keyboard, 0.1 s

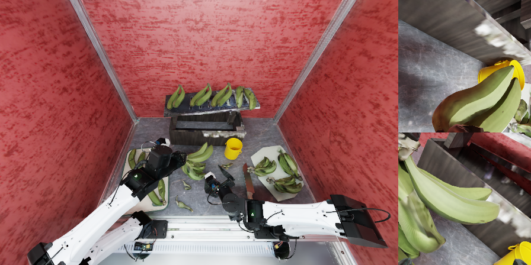R 70 590 248, -37 16 91, 78 -48 40, 70. L -73 567 319, 43 56 71, 74 -67 9, 25. Camera 797, 1 77 63, 100 -1 0

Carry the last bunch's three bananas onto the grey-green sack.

R> a4 f3 s5 i1 q1 L> x11
